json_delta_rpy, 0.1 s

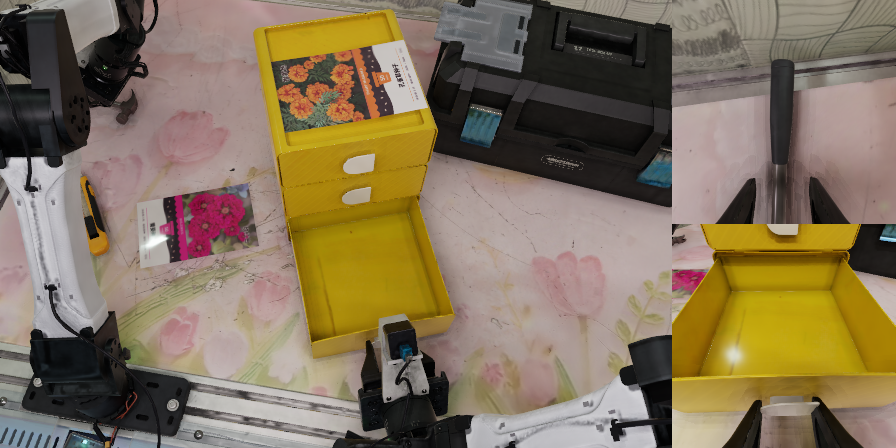R 102 -35 43, 85 32 -43, 35 -94 1, 38. L 457 487 24, 6 57 -82, 99 -13 -2, 39. Camera -107 0 744, 47 7 -88, 16 -99 1

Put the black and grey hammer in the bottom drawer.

{"right": {"grip": 0.29}, "left": {"rotation": {"roll": -0.2, "pitch": -0.1, "yaw": 0.0}, "grip": 0.43}}
